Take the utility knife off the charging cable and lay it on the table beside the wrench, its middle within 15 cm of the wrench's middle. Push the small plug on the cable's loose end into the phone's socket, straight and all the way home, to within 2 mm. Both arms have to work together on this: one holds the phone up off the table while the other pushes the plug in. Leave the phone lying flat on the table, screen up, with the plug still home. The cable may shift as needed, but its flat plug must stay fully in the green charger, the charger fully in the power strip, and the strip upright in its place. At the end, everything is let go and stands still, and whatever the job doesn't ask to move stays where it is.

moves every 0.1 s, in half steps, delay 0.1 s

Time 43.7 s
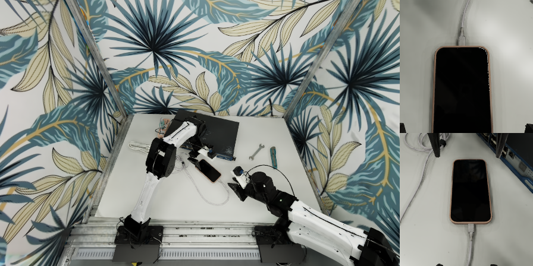C551 R541691329442559557570500571035 L512699357541581457429498429091

hold
hold
hold
hold
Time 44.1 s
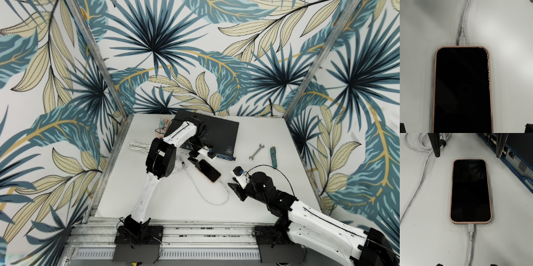C551 R541691329442559557570500571035 L512699357541581457429498429091

done
